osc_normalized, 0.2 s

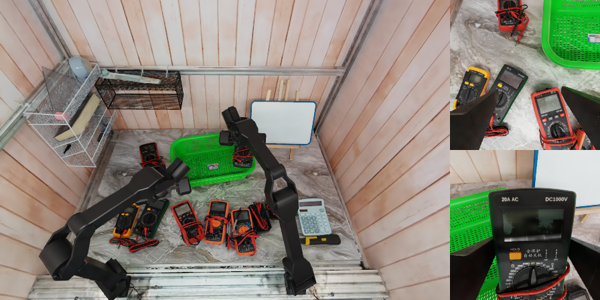R 511 -152 181, 53 -20 -82, -21 -97 10, 79. L 283 162 165, 42 20 -89, 29 -95 -8, 86. Camera -116 -59 907, 63 -1 -78, -1 -100 0

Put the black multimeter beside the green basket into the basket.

[0.018, 0.067, 0.006, -0.017, -0.032, 0.065, 0.10, -0.026, -0.057, -0.047, 0.005, 0.033, 0.059, -1.00]
